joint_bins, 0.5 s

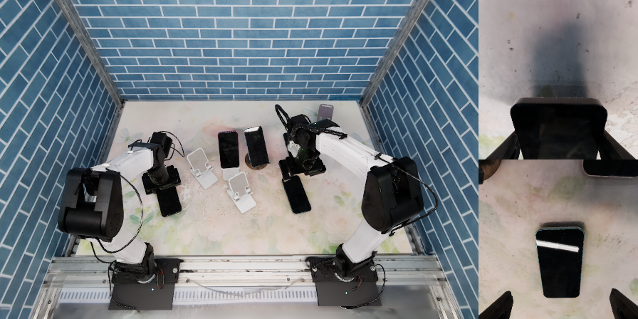R joints 23 98 75 -65 1 10, 291 -189 94, 3 0 -100, 20 -98 0, 92. L joints -7 93 55 -48 -4 -28, 277 286 35, 6 7 -100, 36 -93 -4, 71. Camera -132 21 854, 54 -1 -84, -1 -100 0

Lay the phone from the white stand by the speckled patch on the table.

128 128 128 128 128 128 255 128 128 127 131 128 128 126
